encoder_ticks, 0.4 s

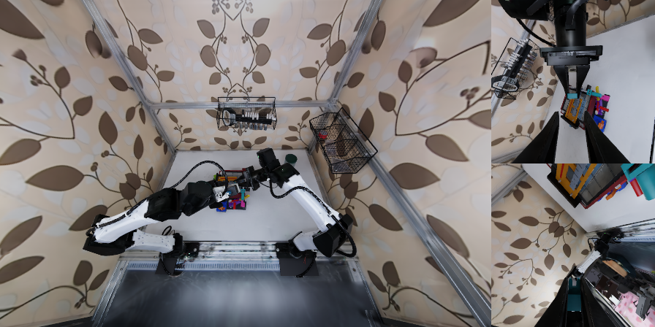R joints 34 79 83 -47 -47 103, 220 -11 326, 0 88 -47, -74 -32 -60, 17. L joints -75 67 85 -54 -30 27, 169 25 370, 67 -55 -51, -72 -30 -62, 34. Camera -140 -64 896, 64 2 -77, 1 -100 -2
2432,2950,2987,1510,1514,3215,17,1191,2814,3016,1434,1703,2354,34

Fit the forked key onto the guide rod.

2431,2943,2989,1511,1511,3208,0,1189,2812,3016,1437,1699,2350,35
